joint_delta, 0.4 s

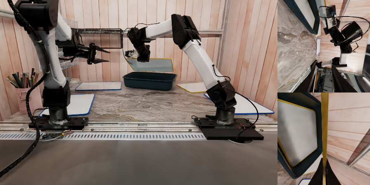R joints 40 132 121 -38 46 -54, 524 -37 192, 81 -27 -52, 51 -13 85, 6. L joints 6 74 46 -13 72 -51, 301 172 230, 32 -92 -21, 9 -19 98, 39. Camera -591 5 314, 96 1 -29, 1 -100 0

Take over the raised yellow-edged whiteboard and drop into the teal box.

R499511396631505500494 L500500500500500500501
